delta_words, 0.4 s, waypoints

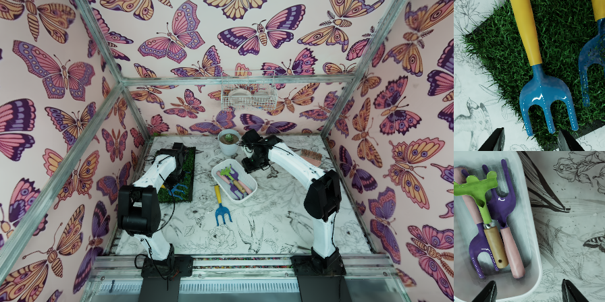R 109 748 506, -13 96 24, 90 1 43, 53. L -273 787 443, -33 94 7, 53 13 84, 43. Camera 905, -1 77 63, 100 1 0

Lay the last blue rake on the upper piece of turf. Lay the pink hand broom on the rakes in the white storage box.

R right 160 down 35 away 38 tipnear 1 cw 22 tipright 1 open 1 L right 105 down 22 near 36 tipaway 18 cw 20 tipleft 5 close 1
